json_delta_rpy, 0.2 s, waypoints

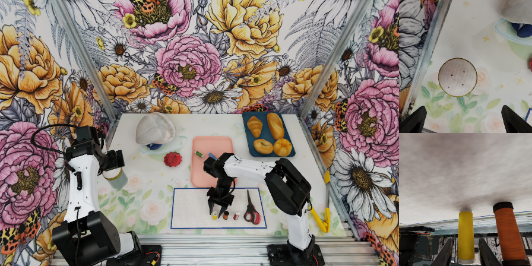R 144 -8 50, -56 24 -79, -41 -91 1, 33. L 285 420 194, 38 13 -92, 34 -94 0, 92. Camera -131 53 886, 65 0 -76, 0 -100 -1

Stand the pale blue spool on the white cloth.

{"right": {"position": {"x": 8.9, "y": -3.9, "z": 2.8}, "rotation": {"roll": 0.1, "pitch": 0.0, "yaw": 0.2}, "grip": 0.36}, "left": {"position": {"x": 0.2, "y": 0.0, "z": 0.2}, "grip": 1.00}}
